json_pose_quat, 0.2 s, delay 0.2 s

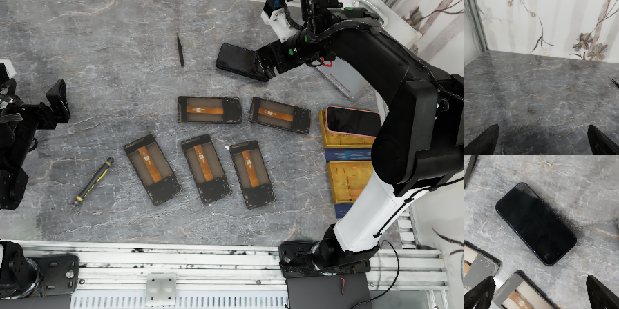R 450 -214 103, 36 23 -90, 50 -87 -3, 93. L 366 294 98, 97 -7 -23, -5 -99 10, 94. Camera -8 10 707, 34 -17 -93, -6 -99 15
{"right": {"position": [0.450, -0.214, 0.103], "rotation": [0.068, -0.943, -0.249, -0.208], "gripper": 0.093}, "left": {"position": [0.366, 0.294, 0.098], "rotation": [0.055, 0.786, 0.013, 0.616], "gripper": 0.094}}

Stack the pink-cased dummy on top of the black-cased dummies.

{"right": {"position": [0.432, -0.247, 0.110], "rotation": [0.017, -0.969, -0.054, -0.239], "gripper": 0.094}, "left": {"rotation": [0.055, 0.785, 0.012, 0.617]}}
